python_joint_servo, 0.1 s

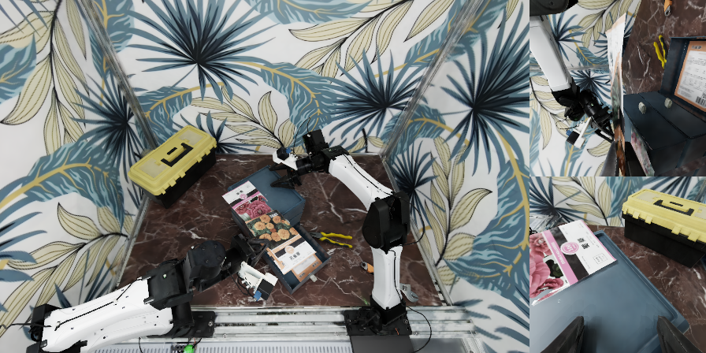R joints 22 122 113 -47 -55 -55, 417 17 236, -3 89 -45, 100 6 4, 69. L joints -68 38 40 -18 -12 84, 145 52 288, 55 -78 -30, -23 21 -95, 3. Camera -114 62 894, 63 -2 -78, -1 -100 1
right.servo_j([0.380, 2.136, 1.968, -0.819, -0.961, -0.952])
right.gripper.move(0.069)
left.servo_j([-1.187, 0.658, 0.695, -0.316, -0.211, 1.466])
left.gripper.move(0.003)

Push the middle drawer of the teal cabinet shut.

right.servo_j([0.380, 2.147, 1.969, -0.847, -0.935, -0.942])
left.servo_j([-1.356, 0.776, 0.711, -0.188, -0.444, 1.366])
left.gripper.move(0.000)
